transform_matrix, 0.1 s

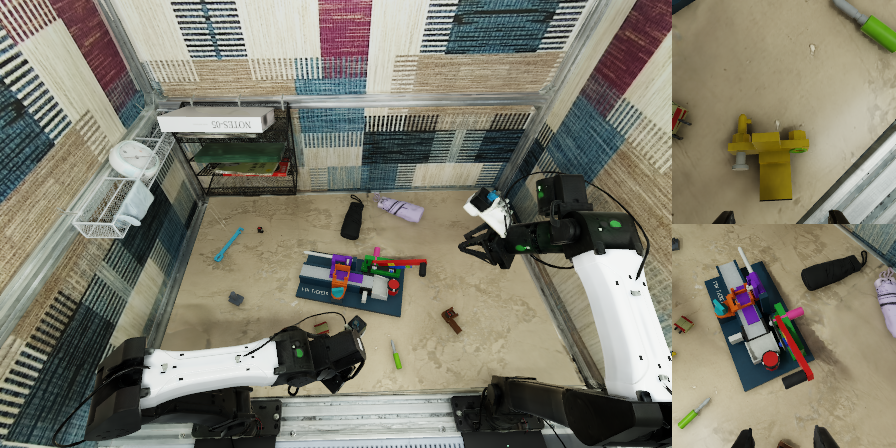R 271 -213 326, 44 59 -68, 79 -61 -2, 32. L 96 68 101, 26 -29 -92, -71 -70 2, 46. Camera -109 69 863, 63 0 -78, -2 -100 -1
right matrix: 0.430 0.790 0.437 0.271 0.528 -0.613 0.588 -0.213 0.732 -0.022 -0.681 0.326; gripper: 0.032
left matrix: 0.652 -0.711 0.261 0.096 -0.651 -0.703 -0.288 0.068 0.388 0.018 -0.921 0.101; gripper: 0.046

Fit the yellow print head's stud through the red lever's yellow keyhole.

right matrix: 0.431 0.790 0.437 0.271 0.528 -0.613 0.588 -0.213 0.732 -0.023 -0.681 0.326
left matrix: 0.673 -0.705 0.222 0.086 -0.671 -0.709 -0.219 0.087 0.312 -0.002 -0.950 0.093; gripper: 0.045
